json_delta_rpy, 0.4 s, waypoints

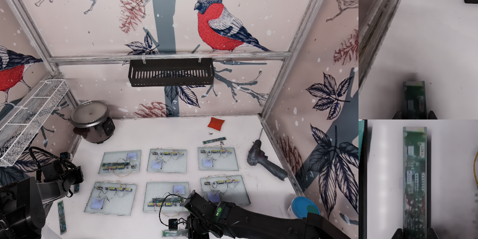R 116 -59 28, -2 43 -90, 100 4 0, 21. L 370 475 27, 70 19 -69, 27 -96 0, 21. Camera -48 -31 807, 70 0 -71, 0 -100 -1

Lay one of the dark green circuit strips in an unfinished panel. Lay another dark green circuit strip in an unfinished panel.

{"right": {"position": {"x": 3.1, "y": -0.7, "z": 58.1}, "rotation": {"roll": -0.3, "pitch": -0.1, "yaw": -0.1}, "grip": 0.00}, "left": {"position": {"x": 3.2, "y": -0.4, "z": 59.5}, "rotation": {"roll": 0.1, "pitch": -0.6, "yaw": -0.5}, "grip": 0.00}}
